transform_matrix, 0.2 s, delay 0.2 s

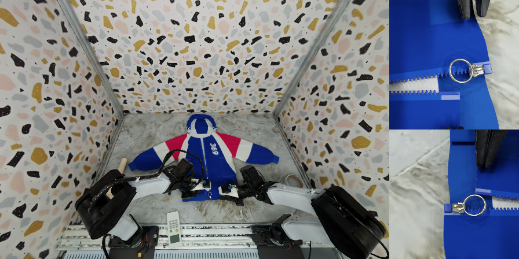R 149 -85 31, -4 79 -61, 100 5 0, 10. L 175 25 33, -5 -64 -77, -100 8 0, 3. Camera -62 59 790, 65 -1 -76, -1 -100 1
right matrix: -0.035 0.999 -0.042 0.149 0.612 0.054 0.789 -0.085 0.790 0.002 -0.613 0.031; gripper: 0.010
left matrix: -0.058 -0.997 -0.052 0.175 -0.763 0.078 -0.641 0.025 0.644 0.003 -0.765 0.033; gripper: 0.003

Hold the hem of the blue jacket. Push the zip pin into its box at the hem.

right matrix: -0.036 0.998 -0.042 0.149 0.610 0.055 0.790 -0.086 0.791 0.003 -0.611 0.031; gripper: 0.000
left matrix: -0.023 -0.999 -0.024 0.174 -0.764 0.033 -0.644 0.019 0.645 0.003 -0.764 0.034; gripper: 0.000
